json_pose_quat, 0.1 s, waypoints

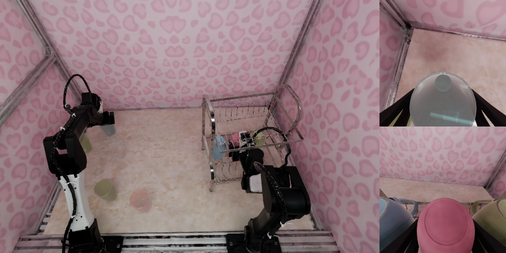R 405 -295 121, 97 13 -18, 14 -99 4, 74. L 574 397 95, 53 10 -84, 18 -98 0, 93. Camera -132 -77 875, 64 1 -76, -1 -100 -2
{"right": {"position": [0.405, -0.295, 0.121], "rotation": [0.031, -0.766, -0.065, -0.639], "gripper": 0.074}, "left": {"position": [0.574, 0.397, 0.095], "rotation": [0.027, -0.956, -0.087, -0.280], "gripper": 0.093}}

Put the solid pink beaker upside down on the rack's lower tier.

{"right": {"position": [0.405, -0.293, 0.121], "rotation": [0.031, -0.765, -0.059, -0.641], "gripper": 0.033}, "left": {"position": [0.578, 0.396, 0.096], "rotation": [0.020, -0.953, -0.085, -0.291], "gripper": 0.094}}
